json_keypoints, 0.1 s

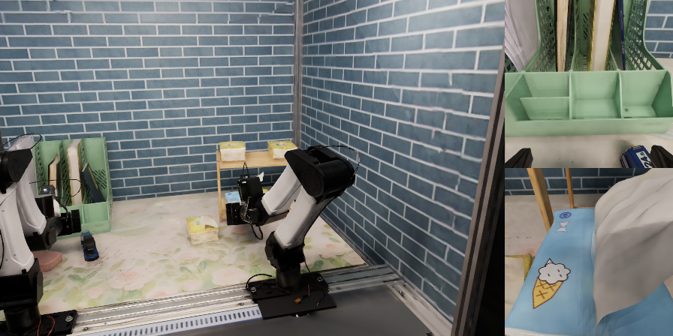R 295 -255 97, 93 -2 -37, -2 -100 1, 83. L 367 314 105, 97 7 -22, 8 -100 1, 93. Camera -765 -41 581, 93 -21 -30, -23 -97 -1
{"right": {"points": [183.4, -252.3, 141.6, 295.7, -203.4, 96.5, 293.8, -306.2, 97.5]}, "left": {"points": [250.1, 305.5, 131.2, 371.1, 257.9, 105.5, 362.6, 370.4, 104.5]}}

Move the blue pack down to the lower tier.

{"right": {"points": [184.0, -253.0, 140.1, 295.9, -215.7, 94.4, 294.5, -295.3, 95.3]}, "left": {"points": [250.1, 305.5, 131.3, 371.1, 257.8, 105.6, 362.7, 370.3, 104.5]}}
